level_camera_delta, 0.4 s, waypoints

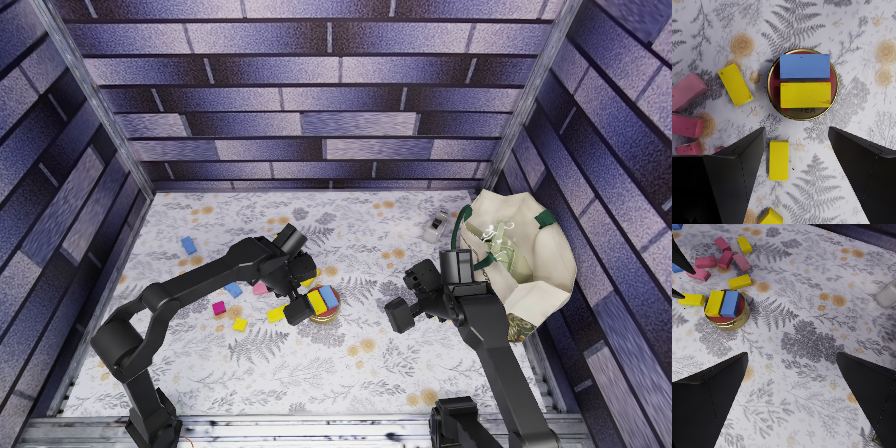R 167 715 379, -33 77 54, 86 2 50, 82. L -93 791 420, 30 94 14, 44 -1 -90, 58. Camera 888, 0 77 64, 100 0 0

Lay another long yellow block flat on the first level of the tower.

R500500500500500500500 L437536492500503501489
